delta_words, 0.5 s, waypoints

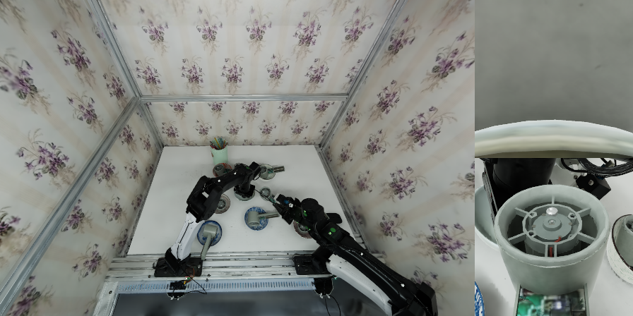R 189 721 349, -55 45 70, 62 -34 70, 36. L 44 871 467, 3 100 7, 93 0 -36, 31. Camera 896, 0 76 65, 100 -1 0

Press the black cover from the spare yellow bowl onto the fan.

R right 0 tipaway 0 close 36 L left 2 up 72 near 3 tipaway 1 close 31
